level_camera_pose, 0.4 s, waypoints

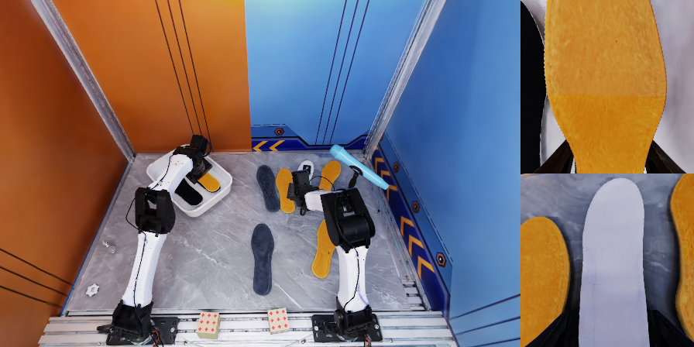R 173 865 641, 14 71 69, 98 0 -19, 74. L -279 834 716, -14 90 42, 66 -23 71, 63. Camera 878, -1 76 65, 100 1 0
R543716410514571569598500481074 L430709429486590542566477571063

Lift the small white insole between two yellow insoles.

R544718409514572568598499480073 L431712428486591540567479571041
